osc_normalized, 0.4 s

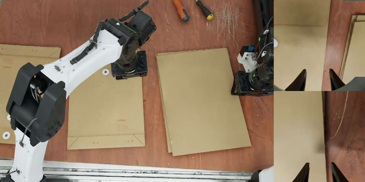R 299 -296 47, -2 17 -99, 7 -98 -17, 40. L 343 33 67, 2 -12 -99, 12 -99 12, 45. Camera -1 -1 878, 34 3 -94, 2 -100 -2

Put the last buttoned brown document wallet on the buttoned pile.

[0.000, 0.000, 0.000, 0.000, 0.000, 0.000, 0.14, 0.200, 0.403, -0.101, 0.091, 0.014, -0.008, 0.04]
